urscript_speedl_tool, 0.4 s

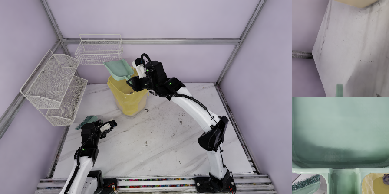R -70 538 544, -75 42 50, 65 35 68, 24. L -253 751 426, -4 43 90, 39 84 -38, 8. Camera 893, 1 77 63, 100 -1 0

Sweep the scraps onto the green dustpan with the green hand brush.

speedl(in_tool([-0.045, -0.003, -0.091, -0.03, 0.14, -0.01]), a=5) # right
rq_move(255) # right
speedl(in_tool([0.000, 0.000, 0.000, 0.00, 0.00, 0.00]), a=5) # left
rq_move(255) # left
